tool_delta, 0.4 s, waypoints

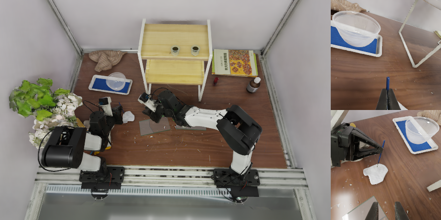R -111 844 435, -78 54 32, 39 1 92, 23. L -250 886 470, 31 36 88, 93 -32 -19, 2. Camera 949, -2 89 46, 100 2 0

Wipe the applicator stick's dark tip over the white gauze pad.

R500500500500500500499 L503495500503501499498
